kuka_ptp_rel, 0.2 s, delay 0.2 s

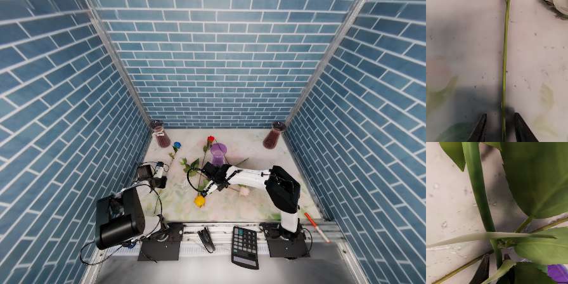R joints 57 116 79 -40 10 -77, 253 35 33, 26 10 -96, 70 67 26, 16. L joints 22 82 26 -5 15 26, 282 375 14, 53 -7 -85, -13 -99 0, 31. Camera -57 61 803, 64 -1 -77, -1 -100 1

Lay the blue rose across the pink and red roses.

R: PTP_REL {A1 0.03, A2 -0.07, A3 -0.15, A4 0.13, A5 -0.05, A6 0.07}
R: GRIP(18.7)
L: PTP_REL {A1 0.13, A2 0.03, A3 0.10, A4 -0.13, A5 0.13, A6 0.16}
L: GRIP(29.9)
